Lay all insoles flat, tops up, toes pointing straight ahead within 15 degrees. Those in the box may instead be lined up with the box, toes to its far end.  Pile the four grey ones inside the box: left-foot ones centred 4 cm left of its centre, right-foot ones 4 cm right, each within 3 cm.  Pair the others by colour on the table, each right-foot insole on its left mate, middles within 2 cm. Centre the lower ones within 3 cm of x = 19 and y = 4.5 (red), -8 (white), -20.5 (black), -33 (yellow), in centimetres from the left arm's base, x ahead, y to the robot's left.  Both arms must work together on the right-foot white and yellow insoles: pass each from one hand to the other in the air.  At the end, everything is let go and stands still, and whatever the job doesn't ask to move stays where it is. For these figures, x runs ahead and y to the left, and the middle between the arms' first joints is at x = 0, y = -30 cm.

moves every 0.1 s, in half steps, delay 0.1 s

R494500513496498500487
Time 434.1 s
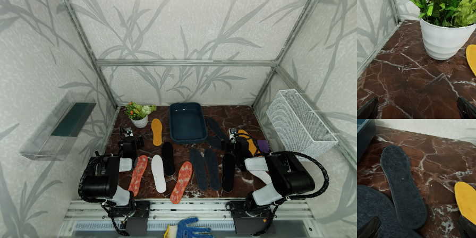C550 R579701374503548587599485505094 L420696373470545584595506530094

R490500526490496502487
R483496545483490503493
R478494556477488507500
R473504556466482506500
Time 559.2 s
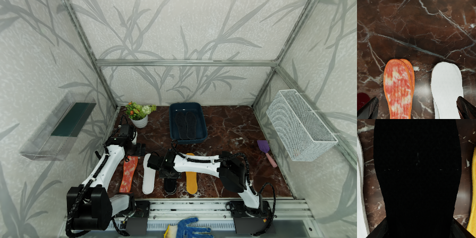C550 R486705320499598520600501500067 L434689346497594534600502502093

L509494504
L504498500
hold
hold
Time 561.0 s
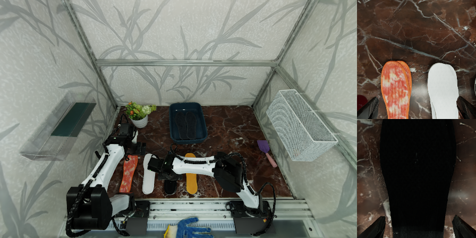C550 R486712320500598520600500500082 L435688347499594534600501500093

R523450509
R541428515
R565406522505500503511
R583394526505500503511
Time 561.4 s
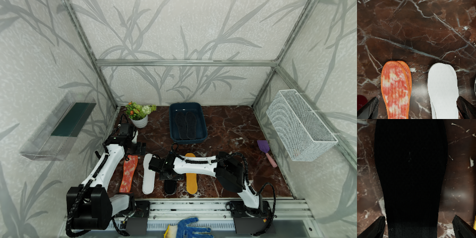C550 R489708320500598520600500499087 L435688347499594534600501500093

R583404526506498501506
R578420522
R566442514
R556454509
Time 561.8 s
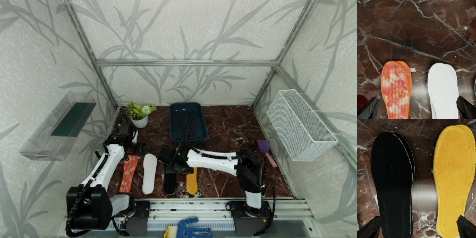C550 R500695324499597523600501498092 L435688347499594534600501500093

R538468505
R523476502
R515480501
R513482502
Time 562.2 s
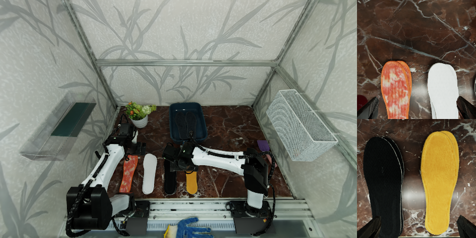C550 R503694325501597523600500499092 L435688347499594534600501500093

R510482503
R508482502
R506488501
R503496499
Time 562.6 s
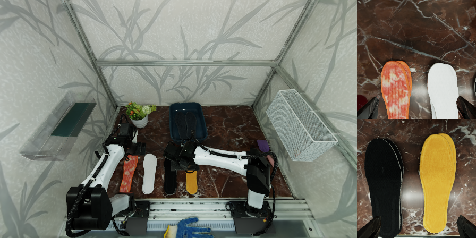C550 R505691325499597523600501500092 L435688347499594534600501500093

hold
hold
hold
hold
